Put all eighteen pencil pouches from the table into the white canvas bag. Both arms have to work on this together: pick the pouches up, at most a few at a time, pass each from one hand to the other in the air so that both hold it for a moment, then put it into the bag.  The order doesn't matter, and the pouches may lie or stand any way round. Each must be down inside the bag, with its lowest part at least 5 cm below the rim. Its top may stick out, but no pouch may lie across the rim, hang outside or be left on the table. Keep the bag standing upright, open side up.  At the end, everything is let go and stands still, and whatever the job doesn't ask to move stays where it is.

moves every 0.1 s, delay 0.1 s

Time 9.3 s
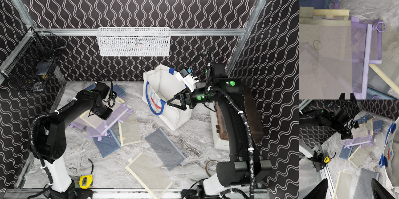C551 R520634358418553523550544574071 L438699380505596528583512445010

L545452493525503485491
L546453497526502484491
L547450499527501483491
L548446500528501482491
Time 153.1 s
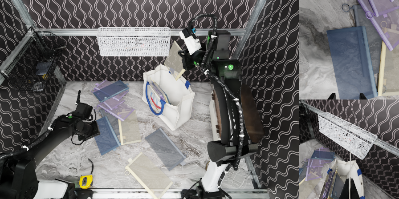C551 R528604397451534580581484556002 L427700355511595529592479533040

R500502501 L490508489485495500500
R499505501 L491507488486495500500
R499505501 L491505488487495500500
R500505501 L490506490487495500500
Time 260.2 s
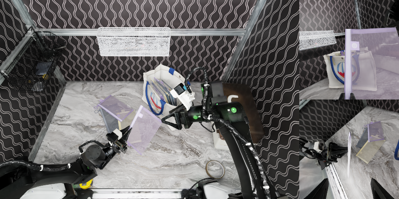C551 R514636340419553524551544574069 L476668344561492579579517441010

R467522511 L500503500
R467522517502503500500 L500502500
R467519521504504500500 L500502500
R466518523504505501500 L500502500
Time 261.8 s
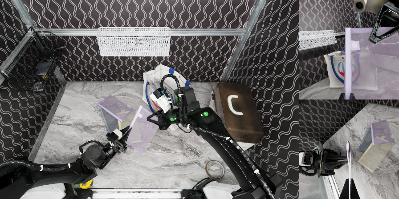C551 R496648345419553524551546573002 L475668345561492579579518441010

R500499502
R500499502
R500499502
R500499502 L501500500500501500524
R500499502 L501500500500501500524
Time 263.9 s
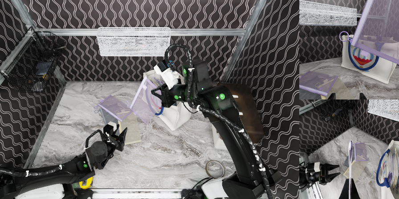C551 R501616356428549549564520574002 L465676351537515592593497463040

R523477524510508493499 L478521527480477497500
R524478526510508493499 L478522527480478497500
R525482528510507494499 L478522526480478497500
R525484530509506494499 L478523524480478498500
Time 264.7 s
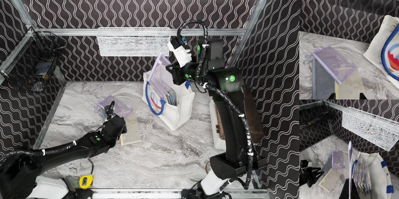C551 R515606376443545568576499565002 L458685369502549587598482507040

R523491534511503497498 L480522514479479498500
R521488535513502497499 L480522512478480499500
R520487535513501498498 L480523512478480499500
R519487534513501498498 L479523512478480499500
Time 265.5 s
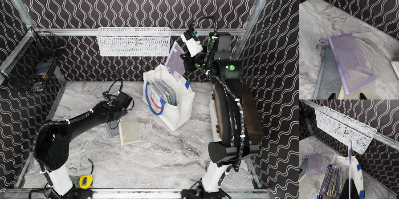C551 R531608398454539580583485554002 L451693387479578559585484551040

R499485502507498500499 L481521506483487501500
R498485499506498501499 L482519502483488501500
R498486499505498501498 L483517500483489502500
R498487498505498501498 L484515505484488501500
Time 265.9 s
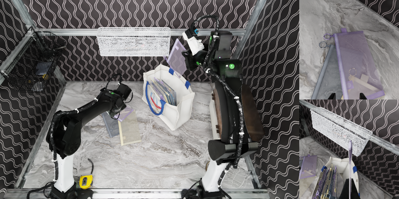C551 R533607400455537581583483553002 L448699394475586544576489564040

R498489498504498501498 L484515499486491503500
R499494499 L484515494486492503500
R500497499 L486512492487493503500
R500498499 L487511496489493503500
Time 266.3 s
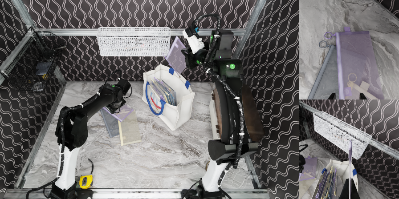C551 R532605400453534582582481554002 L446701398474590534570493571040

L486512497489493503500
L485512496489494504500
L485512496489494504500
L485512494489494504500
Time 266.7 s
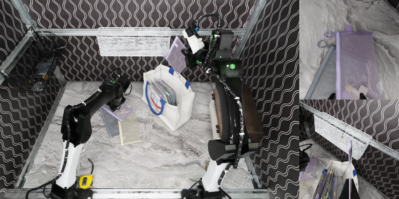C551 R532604400453533582582481555002 L445702401474592528566496575040

L487510492490496504500
L488509490491497504500
L489508488492498505500
L490506490494499505500
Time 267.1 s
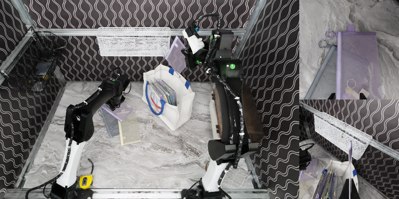C551 R532604400453533582582481555002 L444703402474593524563498577040

L490507491494499505500
L490507492495499505500
L491506493496499504500
L492504496497499503500
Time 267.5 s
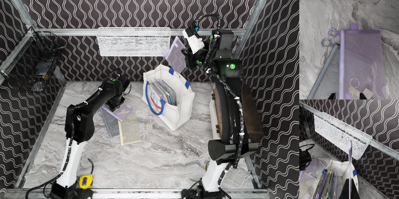C551 R532604400453533582582481555002 L444704400472594520563502577040

L494501498499499503500
L495501499
L498500500
hold
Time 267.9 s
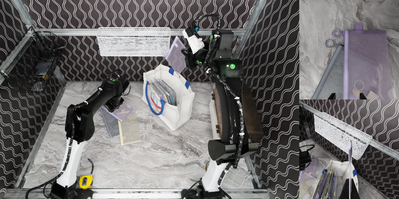C551 R532604400453533582582481555002 L442705399470594518562505578040

hold
hold
hold
R498513503497501498498 L498512496499501496500
R496527508495501497498 L495525492499501493500
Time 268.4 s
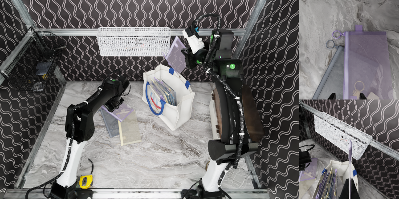C551 R532604400453533582582481555002 L442706399469593518562505578040

R496541512492501495498 L494530495500501493500
R493547515491501495498 L499519506504501492500
R492546515493501494498 L506505515508501491500
R492545516493501494498 L506510511505502493500
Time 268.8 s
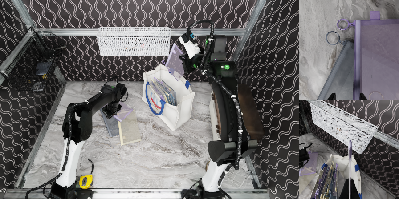C551 R531615403455541579581483556002 L438716396469594513561509579040

R492546515493502494498 L506514507503502494500
R493544515494502494498 L505515505502502495500
R493549516493502494498 L505520504501502495500
R494552517492502494498 L505525504501501495500
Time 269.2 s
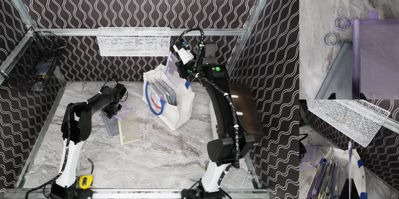C551 R529627405457549576581483556002 L438717397471594517562505579040

R494553517492502494498 L505524503500501496500
R493556518491502494498 L504524502499501496500
R493560516490501493498 L504524500498502496461
R494561515491501493498 L504523499497502496461
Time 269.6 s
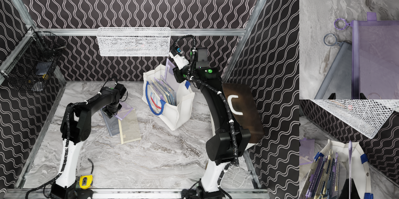C551 R527639409461556573581483556002 L439718399472594521562501579029

R495559513491501493498 L502523493494501497483
R495557512491501494498 L500523490493501498491
R495551511492501494498 L500509490493501498491
R495550509493501495498 L500494490493501498491
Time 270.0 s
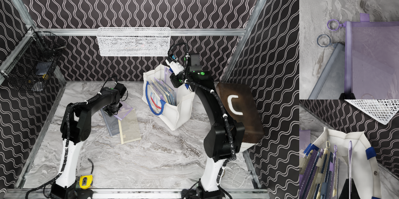C551 R526652412464563569581483557002 L439718401473593523562498579010

R496539507494501496524 L501480490493501498491
R497529505496501497524 L502467489494501498491
R497520504497500498517 L506456489496501498491
R497518502497500498500 L510450489
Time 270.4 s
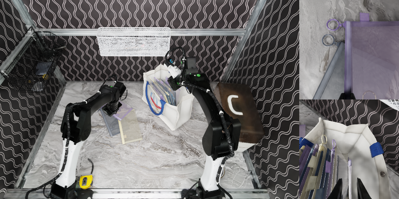C551 R526659413467566568581483556025 L439714398473595518562502579010

R500509493498499500500 L513452486504506499491
R503498484500498502500 L515455483509510500491
R505486475503498504500 L518458479514515502491
R507471469506497506500 L521454485521519502491
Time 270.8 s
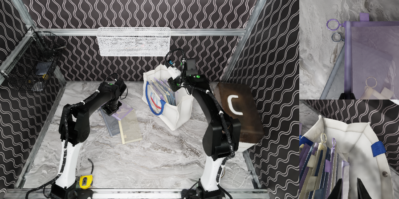C551 R526661412466566567580483557025 L440708392473595516565506576010

R504464466506496508540 L521454492526521501491
R502465465504495509540 L521455496528521501491
R496476462499493510526 L522456498528521500491
R492487458493492510506 L524456499529521500491
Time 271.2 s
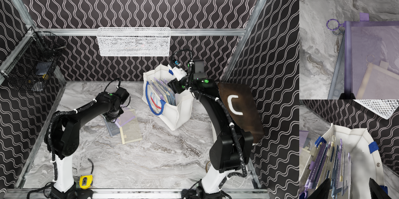C551 R528650402461559571580484558065 L445702382475591533579500561010

R490496454488492511500 L525456498529522500491
R489500451486492511500 L525455497529522500491
R489501449485492511500 L525454497529521500491
R488500448485492511500 L525453497529521500491
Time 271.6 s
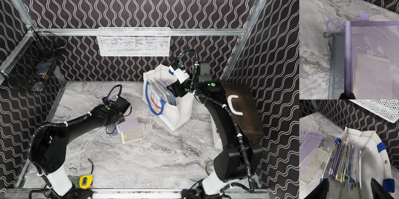C551 R525645391451558565576493564069 L449698375482583553591493541010

R488499448485492511500 L525452495529521499491
R488500448484492511500 L525452494529521499491
R488500447484492511500 L526451493529521498491
R488501447484492511500 L527450493529521498491
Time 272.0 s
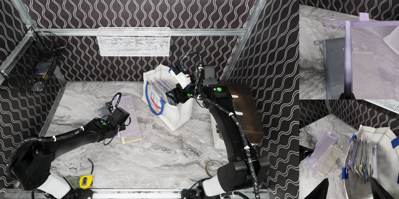C551 R523642378441559556572505570069 L454694369493571570598492518010

R488501447484492511500 L527450491529521498491
R487500447484492511500 L527449490529521497491
R487499447484492511500 L527449489529521497491
R486499446483492511500 L527448488529521496492
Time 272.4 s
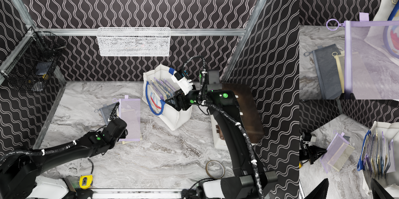C551 R520639365433558547566517573069 L459690362508558581600495494010

R485499446483491511500 L527447487528521496491
R485499446483491511500 L527446485528521495491
R486499446483491511500 L528445484528521494491
R487500449483492510500 L527447483526521494491
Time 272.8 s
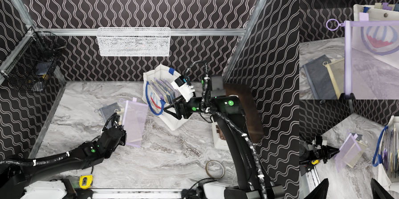C551 R517636352425555537559529575069 L464686356524544587596502472010

R489501459485493508500 L523451487522517493491
R492503473488495506500 L522451487521517492491
R495506484490497504500 L522452486520516492491
R496507489491498503500 L521454484519517492491
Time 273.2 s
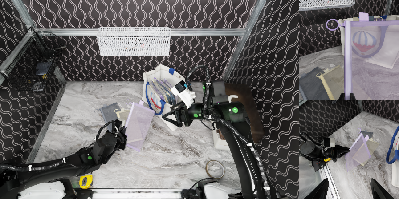C551 R515635343421553530553537576069 L468682352537533587590510458010

R497506490492498502500 L518457488516513492491
R497505490493498502500 L515458489515512491491
R497505490493498502500 L514459489514511491491
R497505492494498502500 L514461488514511491491
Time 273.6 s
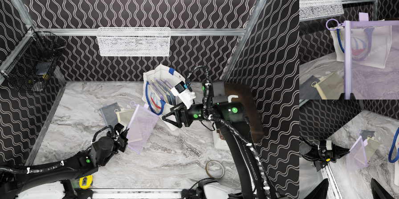C551 R515635342420553528553540575069 L471679349546526585585515450010

R498503494496499501500 L514460488513510491491
R499501497 L513460488513510491491
L512460488513510490491
L510462489512509490491
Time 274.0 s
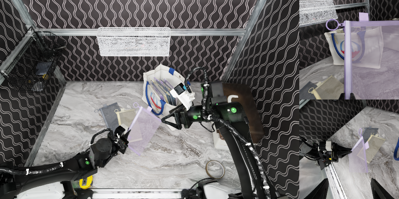C551 R514636340419553525551544574069 L473678347551523583581519445010

L509464491511507490491
L508464493509506489491
L507465494508505489491
L506466494508505489491
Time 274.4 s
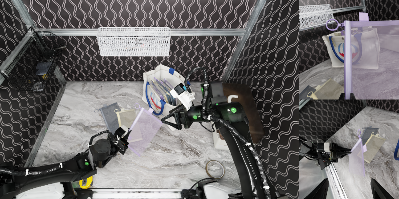C551 R514636340419553525551544574069 L474677346554521582579521442010

L505466495508504489491
L505469496507503490491
L504479497505502493491
L503489499503501496491
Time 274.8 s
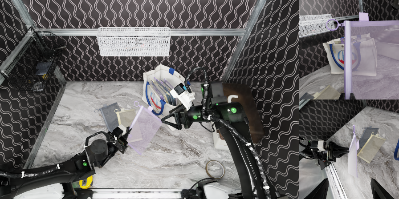C551 R514636340419553525551544574069 L475671345557513581579518441010

L501494500
L500497500
hold
hold
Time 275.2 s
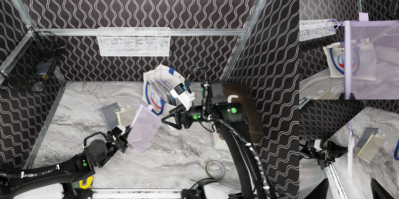C551 R514636340419553525551544574069 L476668345558509581579517441010

hold
R488507504
R476515507
R468522512
R467523519501503499500
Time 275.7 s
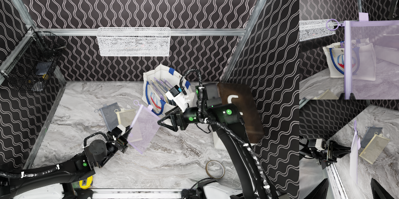C551 R509639339418553521548545575069 L476668345559509581579517441010

R468520525502505500500
R466520527503506500500
R477515524503506500460
R488508520503506500460
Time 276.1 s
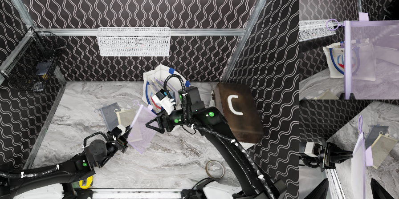C551 R498647341418554519547546575060 L476668345559509581579517441010

R498500517503506500460
R500500512503504500470
R500501509502503500479 L500502500
R498501506 L501504501
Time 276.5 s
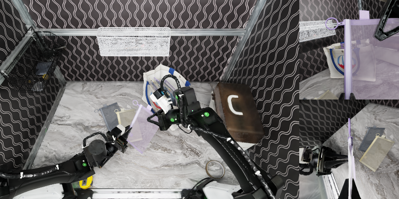C551 R497648344419554524551545573003 L475668345558508581579517441010

R498501505 L501504501
R499500505 L501503501
R499500505 L501503500
R499500504 L501503500
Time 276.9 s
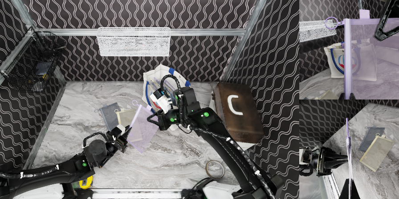C551 R496648344419553524551546573002 L475668345558509581579518442010

R499499504 L502502500
R500499504 L502502500
R500498503 L502501499
R500497502 L502500499
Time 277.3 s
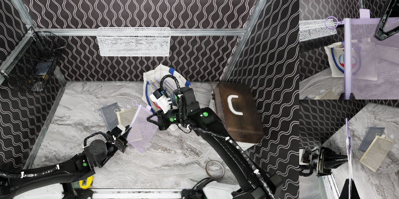C551 R496649345419554524551545573002 L475668345557509582580518442010

R500497502 L502500498
R500497502 L502500498499502500524
R500497502 L502500498499502500524
R500497502 L502500499499501500519
R501501498 L499498501
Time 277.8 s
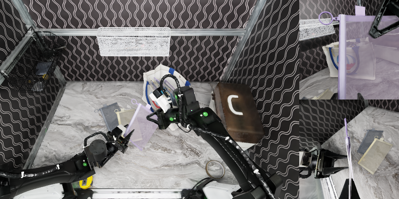C551 R496648346419552526551542575002 L476669345559510580578518440033

R501501497 L499498501
R501501497497500500498 L499498501
R503487501500502499498 L490498490
R506474505503504498498 L481499479
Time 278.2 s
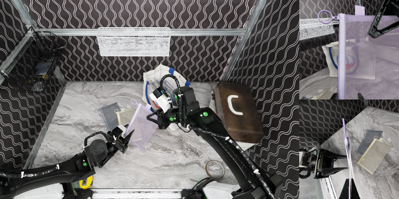C551 R496648346419553526551542575002 L476669344559511580578518440034

R509462510507506497498 L481506484495495501510
R511459511508506496498 L484519497489489503510
R513467509506507494498 L491533514482483507505
R514473509503507492498 L495534521479480507500
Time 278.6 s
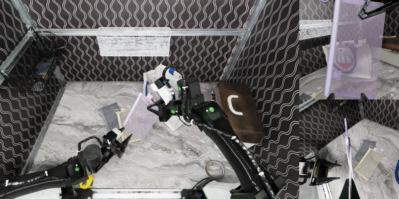C551 R497633350420548536554533577002 L473668339559513580579513440043

R515476510503508491498 L497530525479479505500
R516475510503508491498 L496528526479478504500
R518477511504508491498 L495527527480477503500
R520478513504509491498 L493530528479477504500
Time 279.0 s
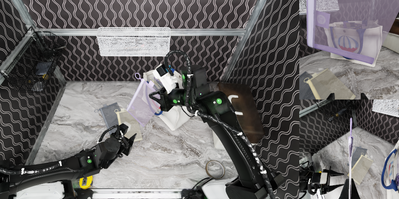C551 R499620354424546546560523576002 L477678345545536582586507450043

R522481517504509491498 L491531527479477505500
R523483519505509491498 L491530525479477505500
R525488523505508491498 L491529522479478506500
R525491524504508491498 L491529520479478506500
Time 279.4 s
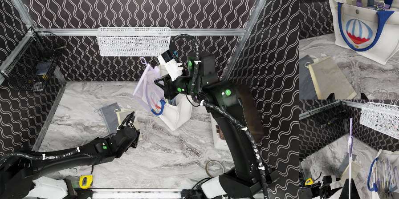C551 R504608361431543558568512573002 L480685353528556578594501466043

R526495527504507492498 L491532520480480506500
R526497528504507493498 L491535520480481507500
R527502529503506493498 L492539522480482507500
R526502530503505494498 L494541523480482507500
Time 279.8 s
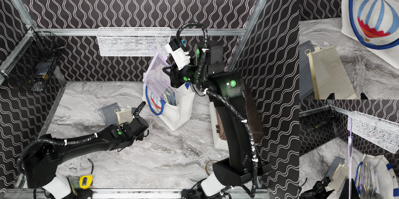C551 R512603371438541567574502567002 L482693360512572569599499483043

R525505531504504494498 L494541522479482507500
R523507530504503495498 L494541521478482508500
R522506531505502496498 L490529512484486507500
R521503532506502496498 L486519502490491506500
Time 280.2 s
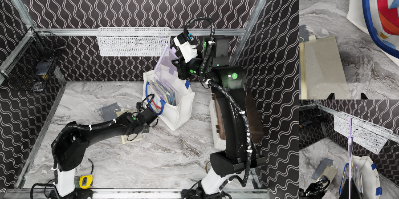C551 R521603382446539574579494561002 L486703369500584554600500499043

R519504532505502497498 L482511494494495506500
R515503528505501497498 L485506497497497505500
R512500522505500498498 L488504500499498505500
R507497512504499499498 L489503502500498504500
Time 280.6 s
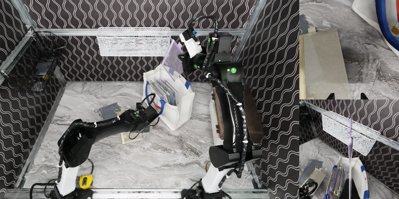C551 R528605393451537579582487556002 L484706368496588548600502504043

R506496510503499499498 L490502503501498504500
R505498508502499499498 L491502503501498503500
R506500510502499500498 L493502503501499503500
R506504509 L496502502
